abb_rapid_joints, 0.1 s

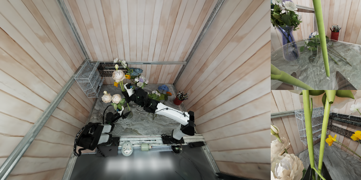R joints 62 95 93 -4 12 3, 282 143 409, 64 76 -12, 76 -65 -4, 13. L joints -15 76 3 73 40 0, 251 125 165, 57 -82 0, -82 -57 0, 67. Camera -110 63 897, 64 -2 -77, -3 -100 1
T_ROB_R: MoveAbsJ [62.4,95.0,92.6,-4.0,12.0,2.9], vmax, fine, tool0;
T_ROB_R: g_MoveTo 12.7;
T_ROB_L: MoveAbsJ [-14.8,75.7,3.3,73.0,40.2,0.0], vmax, fine, tool0;
T_ROB_L: g_MoveTo 67.2;

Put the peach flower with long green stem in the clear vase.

T_ROB_R: MoveAbsJ [62.9,92.9,82.3,8.4,11.9,2.7], vmax, fine, tool0;
T_ROB_R: g_MoveTo 0.0;
T_ROB_L: g_MoveTo 26.3;
